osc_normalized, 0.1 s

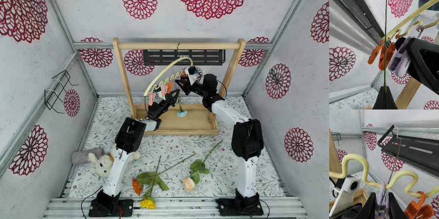R 563 -28 323, 59 81 -2, 81 -59 4, 20. L 554 -26 248, 58 -70 41, -78 -33 53, 1. Camera -122 59 891, 64 -1 -77, -1 -100 0

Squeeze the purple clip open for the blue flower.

[0.000, 0.000, 0.000, 0.000, 0.000, 0.000, 0.63, 0.000, 0.000, 0.000, 0.006, -0.001, -0.001, 1.00]
